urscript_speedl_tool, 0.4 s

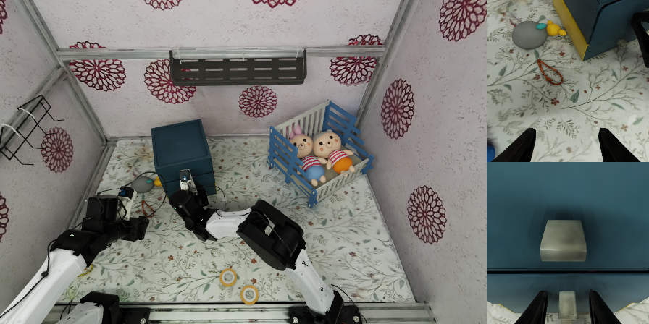R -199 771 538, -24 32 92, 96 -2 26, 42. L -348 751 391, 9 77 63, 99 1 -15, 64. Camera 884, -1 76 64, 100 1 0

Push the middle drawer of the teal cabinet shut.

speedl(in_tool([-0.001, 0.001, 0.000, 0.01, 0.00, 0.01]), a=5) # right
rq_move(144) # right
speedl(in_tool([0.000, 0.000, 0.000, 0.00, 0.00, 0.00]), a=5) # left
rq_move(84) # left
